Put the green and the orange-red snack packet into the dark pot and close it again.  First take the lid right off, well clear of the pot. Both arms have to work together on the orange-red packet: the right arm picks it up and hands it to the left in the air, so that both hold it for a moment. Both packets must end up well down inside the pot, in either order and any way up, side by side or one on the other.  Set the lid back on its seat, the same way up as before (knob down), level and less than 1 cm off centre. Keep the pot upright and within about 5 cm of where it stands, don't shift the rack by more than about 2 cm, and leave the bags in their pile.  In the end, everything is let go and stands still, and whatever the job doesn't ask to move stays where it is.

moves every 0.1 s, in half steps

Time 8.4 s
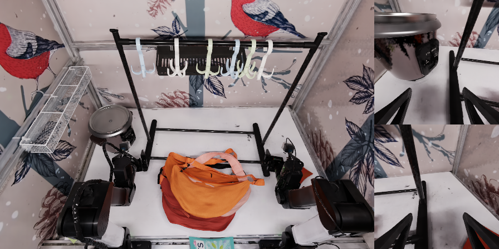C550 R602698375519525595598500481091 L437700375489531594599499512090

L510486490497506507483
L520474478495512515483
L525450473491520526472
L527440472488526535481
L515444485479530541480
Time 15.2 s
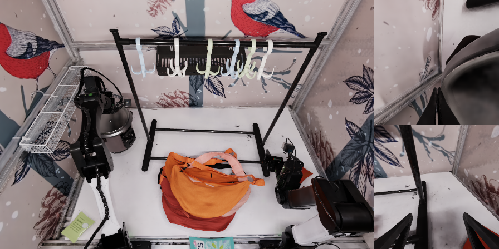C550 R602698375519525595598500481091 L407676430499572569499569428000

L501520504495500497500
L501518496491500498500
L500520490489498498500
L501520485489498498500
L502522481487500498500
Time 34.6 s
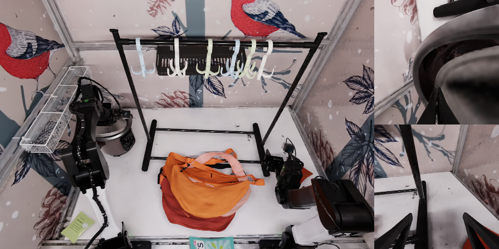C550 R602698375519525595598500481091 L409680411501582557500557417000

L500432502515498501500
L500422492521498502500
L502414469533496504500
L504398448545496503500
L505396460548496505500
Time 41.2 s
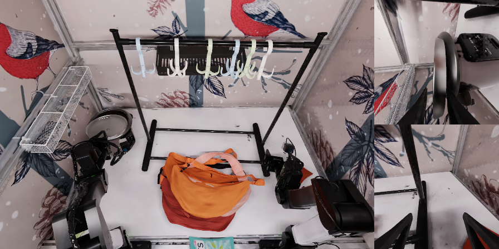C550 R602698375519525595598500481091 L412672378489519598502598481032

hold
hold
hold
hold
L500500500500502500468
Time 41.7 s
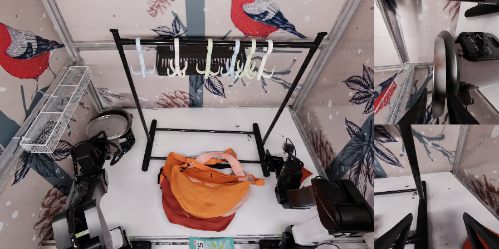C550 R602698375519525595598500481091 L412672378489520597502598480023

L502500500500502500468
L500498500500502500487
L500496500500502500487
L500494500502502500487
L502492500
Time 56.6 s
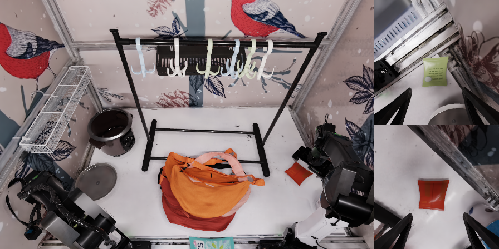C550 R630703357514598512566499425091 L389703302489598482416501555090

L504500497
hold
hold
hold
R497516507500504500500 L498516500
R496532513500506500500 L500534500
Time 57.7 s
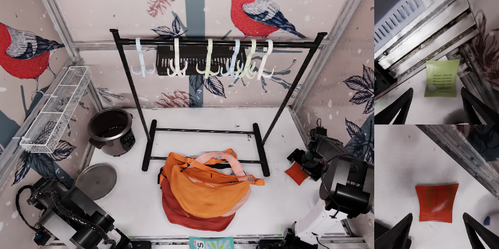C550 R629714360513599510562500422091 L392713300491598481416503554085

R502532508503504495500 L486538511
R501528506 L488530511
R501524504 L488524511
R501520504 L488522511
R500520502 L490524510
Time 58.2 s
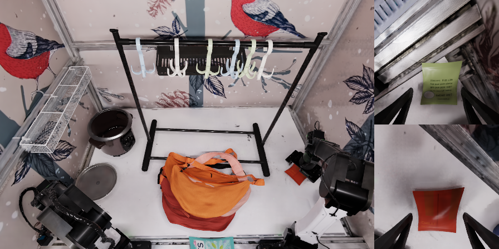C550 R629719360514598512561501421091 L392718301490598481416502555085

R500520500 L491524508
R500520500 L491522508
R500520498 L491520508
R500516498 L493516507
R500510498 L493512507
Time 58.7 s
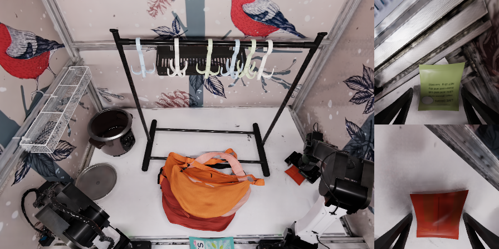C550 R629721361514598512561501421091 L391721301490598481416502555085

R499508496 L493510507
R499508496 L495508507
R499508496 L495508505
R497508496 L495508505
R497506496 L497506505
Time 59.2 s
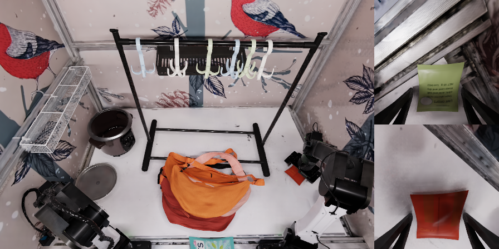C550 R629721361515598512561500421091 L391721301489598481416501555085

R499506496 L496506503
R499506496 L496504503
R499506496 L496504503
R497506496 L496504503502502502500
R497504496500500502500 L496504503
R499504496500500502460 L496504503503502504460
R497504496500500502460 L498504502502502502460
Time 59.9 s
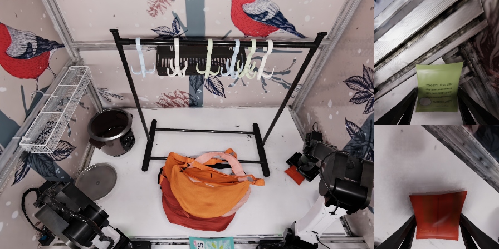C550 R630721361515598512561500421072 L390721302488598482416500555070

R497502494498500502460 L504502499500502500460
R497502494498500502460 L504502499500502500460
R497502494498500502460 L502502500500502500460
R497502494
R497500494 L502498500
R497496493 L504494499
R497474494 L504474499
R497454494 L504452499
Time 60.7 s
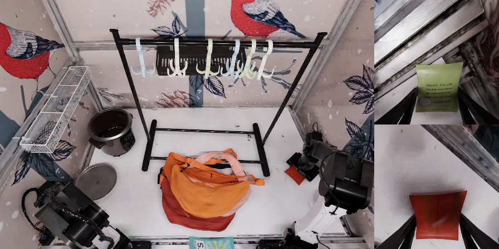C550 R629721361515598512561500421072 L391721301488598482416500555070

R497428494 L502428500
R498404500 L496408503
R501412506506500501490 L498430502
R499430504506500501490 L507458497
R498456498 L513482491497502494490
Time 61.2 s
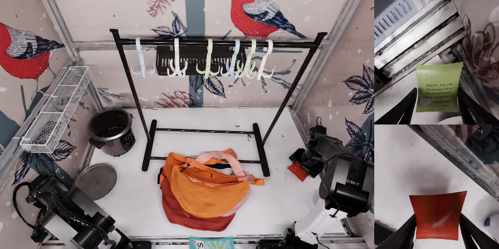C550 R629713361515598510561499421072 L390711302487598483416499555070

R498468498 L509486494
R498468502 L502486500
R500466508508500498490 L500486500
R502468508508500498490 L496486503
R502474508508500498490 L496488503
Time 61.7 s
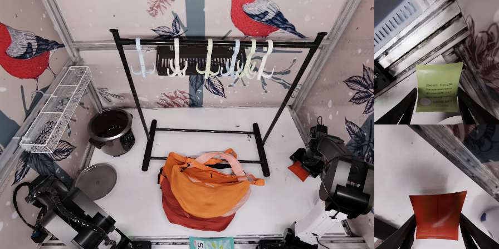C550 R629710360514598510561499421061 L391710301489598482417501555070

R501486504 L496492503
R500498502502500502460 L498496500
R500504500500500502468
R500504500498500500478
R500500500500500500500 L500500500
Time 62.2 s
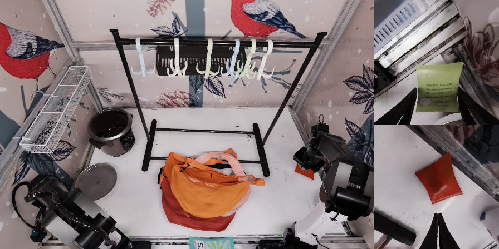C550 R629709361514598512561501421000 L391709302488598482417500556070

hold
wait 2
R507502505498492500540
R512504508496484503540
R521508514494474503540
R527518513491466506540
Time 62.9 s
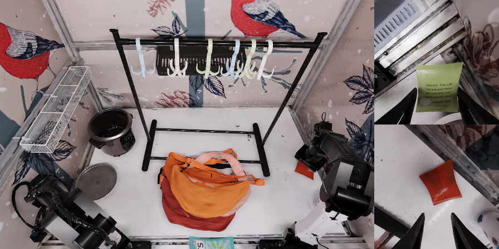C550 R631706363513598514566502425056 L391709302488598482417500556070

R529528511487460507540
R526532509485456507524
R525530512485452507508
R523528514485452509500
R518536509485456509500
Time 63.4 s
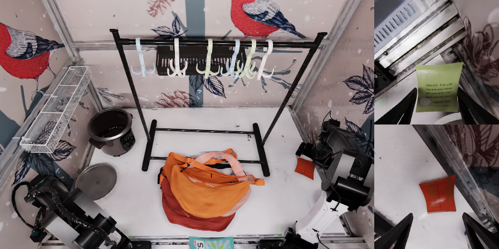C550 R638708367508599512581500442089 L391709302488598482417500556070

R515544503485462509500
R504554497487472507500
R499556496491480506500
R497554496493488505500
R497548494495492505500
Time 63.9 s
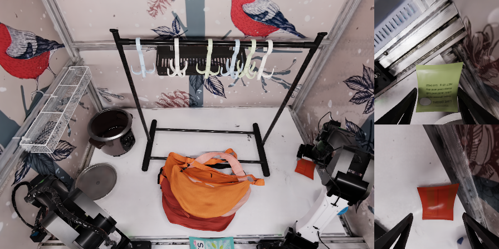C550 R640713368505599510588500453089 L391709302488598482417500556070

R494552491495494505500
R494554489493496505500
R494554491493496505500
R497550493495498505500
R496550491493498505500
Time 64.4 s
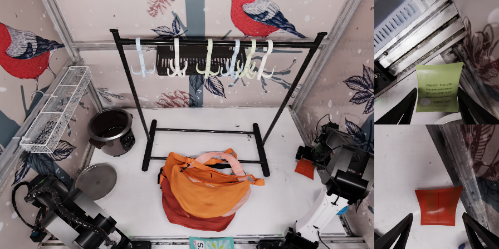C550 R640716368505599510589500454089 L391709302488598482417500556070

R494550489493498505500
R494546491493498505500
R494542489493498505500
R494538489493498505500
R493536487493498505500
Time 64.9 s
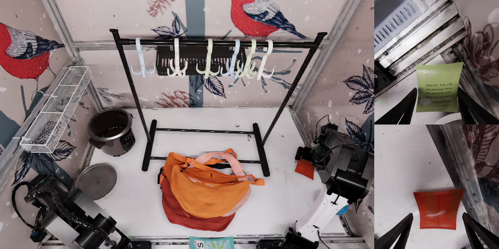C550 R640718369505599510589500454089 L391709302488598482417500556070

R493536487493498505500
R493536487493498505500
R494532489493498505500
R497518493
R498506498
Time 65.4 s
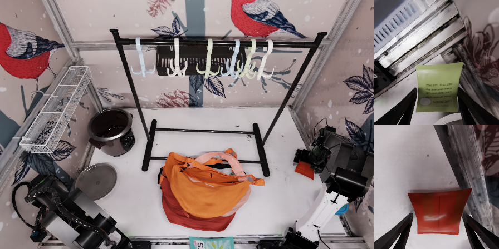C550 R639721367503600507589500454089 L391709302488598482417500556070

R498506498
R500504498
hold
R498504498500498500495
R500504498500498500495
R498504498500498500494
R498504498498500500494
R498504498498500500494
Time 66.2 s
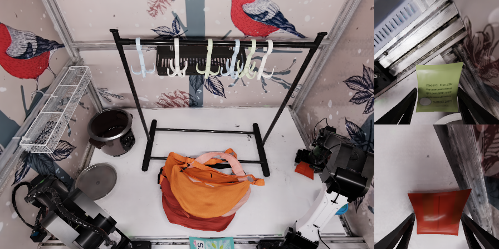C550 R640721367504600508589500455081 L391709302488598482417500556070

R497504496498500500494
R497504496498500500494
R497504496498500500494
R497504496498500500494
R497504496498500500494
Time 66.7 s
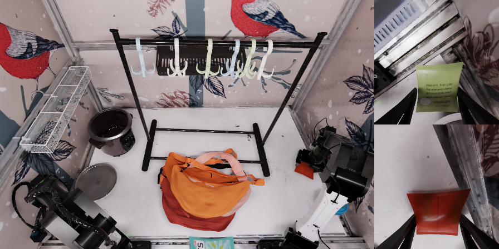C550 R640721367504600508589500455072 L391709302488598482417500556070

R497504496498500500494
R497504496498500500495
R497504496498500500495
R497504496498500500507
R499504496
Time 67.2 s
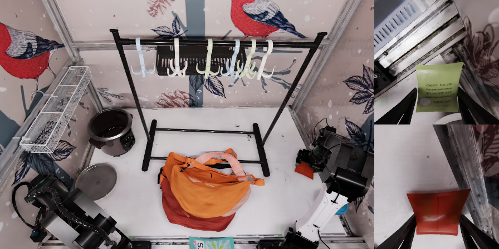C550 R640721367504600508589500455072 L391709302488598482417500556070

R499504496
R499504496
R497504496
R499504496
R499504496
R499504496
R497496496
R495488497
R488474492
R484458491
R468438482
R452420475
R449406477
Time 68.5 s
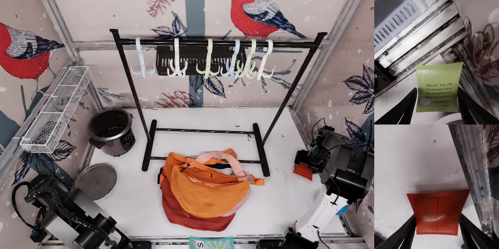C550 R635718364502600505590500456072 L391709302488598482417500556070

R456404482507502497500
R473428487506504497500
R486452491504504497500
R493468493
R496470499504504497500
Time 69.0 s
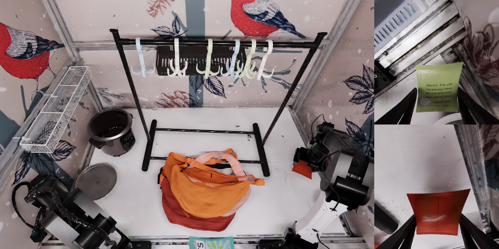C550 R631711362502600505589501455072 L391709302488598482417500556070

R498470500506504497500
R498470502506502497500
R499470504507502495500
R501474506507500495500
R501484506
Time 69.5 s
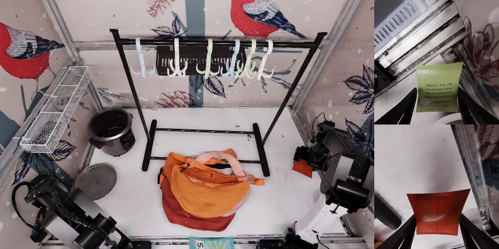C550 R630707362503600507589501454072 L391709302488598482417500556070

R503496504
R503502504
R503502504
R503502504
R502502502
R502502502
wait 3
R497484496498502502500 L505490505500510500490
R490464490496504503500 L510480508500520502490
R480440483495508505500 L517466515499534504490
R468424474491512508500 L524456518499546504490
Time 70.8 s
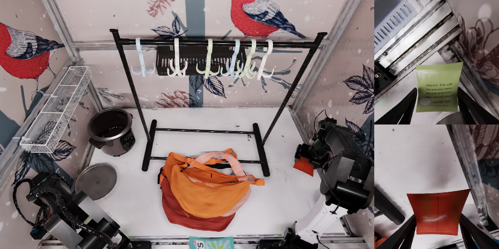C550 R630704362503600507588501453072 L391707303485598484420497560070

R448418463490516510500 L526452517497550505490
R434422456488520512500 L523450516495552505490
R441444458488516512500 L516460511495542505490
R436456455485520515500 L512460512495540505490
R428462457483522516500 L512460512493540505490
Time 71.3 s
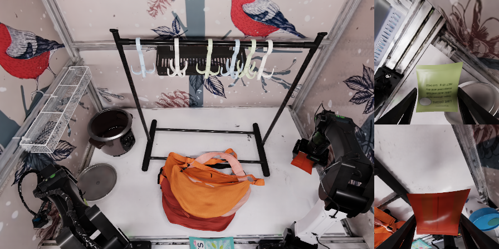C550 R620691358499600500584501445072 L397699307478597491441494581070

R429464461487522515500 L509462515495538507490
R421460460487522515500 L510460518496540509490
R421456458487526517500 L512460520496542509490
R428460463489524514500 L510464518496538509490
R422464464489524514500 L508462521496540511490
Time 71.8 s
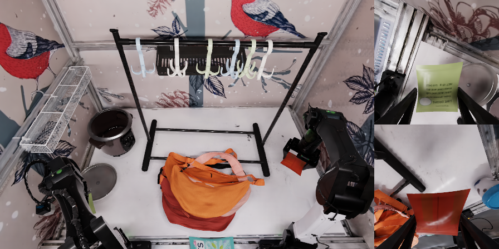C550 R607686353492599493577501436072 L401694311474596497462493592070

R416466465487524515500 L510462522496542511490
R425472470489520514500 L508464521496538511490
R420476475490520512500 L508462523498538511490
R416480478490520512500 L509462525496540511490
R421482481492516510500 L507464523498538511490
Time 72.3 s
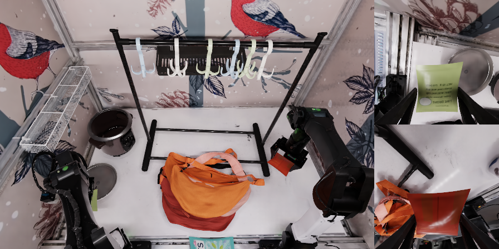C550 R591683350487598488572501430072 L405689316471596503485493599070

R417484481492516510500 L507462525498540511490
R417486483494518509500 L509460525498540513490
R424486486494518509500 L509462525498538513490
R420486487494518509500 L509462527498540513490
R417488490494518509500 L509460527498540513490
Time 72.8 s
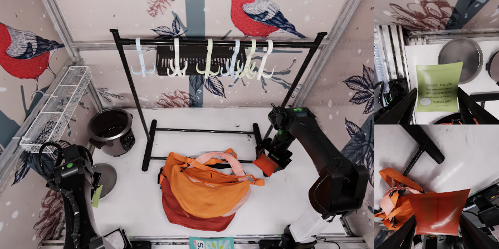C550 R578682349483598486568501427072 L408685320469595509506493600070

R425490492494516509500 L507462527500538512490
R419492493492516510500 L509460527500538512490
R418496498491518508500 L510460529500540512490
R422500499491516508500 L510462529500538512490
R418504500489516508500 L510462529500540512490
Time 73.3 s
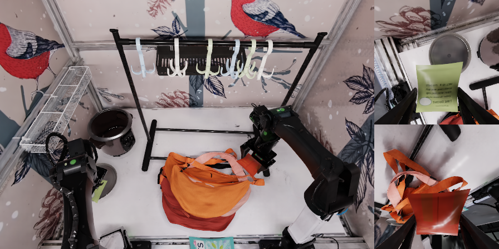C550 R560680347479597485564502423072 L412679325468593517531493595070

R416506500487518509500 L512462530500542512490
R423504501489516506500 L512462528502538510490
R418504498489516506500 L512462532502540510490
R416504498489516506500 L515462536502542510490
R422504499489514506500 L515466536502540508490
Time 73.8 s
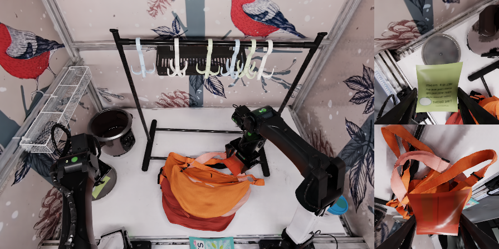C550 R545679347475596484559501419072 L415674329468592524552495586070

R418506498487514509500 L513468546502544508490
R416506498487516507500 L511472555502546508490
R428506498489514506500 L508474553502542508490
R432506497489512506500 L504476573503546507490
R436506496489512504500 L499476592508550509490
